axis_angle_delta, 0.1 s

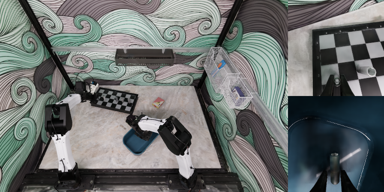R 269 -83 18, 17 -20 -97, -50 -86 9, 25. L 573 300 84, 64 -26 -72, -38 -93 0, 11. Camera -131 -64 909, 65 -1 -76, 0 -100 1

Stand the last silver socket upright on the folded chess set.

right gripper: 2.3
left position: 0.0 0.0 0.0; gripper: 0.0
